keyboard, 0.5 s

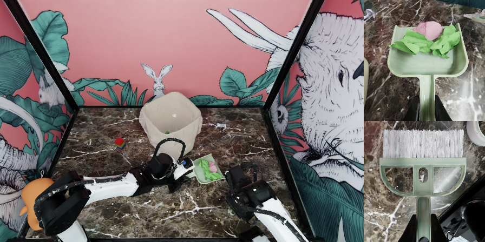R 212 800 230, 7 99 15, 60 8 -80, 17. L 22 818 358, 74 62 28, 37 -2 -93, 18. Camera 912, 0 78 63, 100 0 0

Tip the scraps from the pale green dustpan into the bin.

R> a40 f43 w9 i1 e1 l8 x14 L> d3 r36 s5 e1 l1 x13
